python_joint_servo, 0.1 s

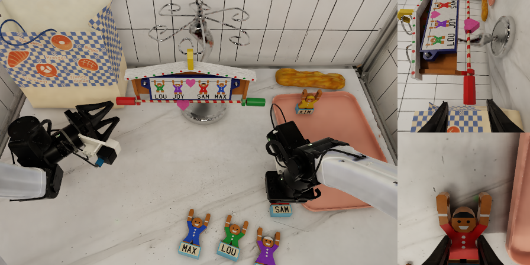R joints 20 95 54 -42 2 21, 276 -206 22, 11 1 -99, -1 -100 -1, 35. L joints 5 109 39 67 51 88, 435 209 153, 69 -72 -3, -8 -3 -100, 46. Camera 4 5 714, 56 -1 -83, -1 -100 1
right.servo_j([0.354, 1.666, 0.934, -0.726, 0.031, 0.363])
right.gripper.move(0.035)
left.servo_j([0.088, 1.904, 0.680, 1.167, 0.885, 1.538])
left.gripper.move(0.046)

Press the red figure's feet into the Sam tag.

right.servo_j([0.354, 1.666, 0.934, -0.727, 0.031, 0.365])
right.gripper.move(0.000)
left.servo_j([0.092, 1.915, 0.692, 1.157, 0.880, 1.600])
left.gripper.move(0.045)
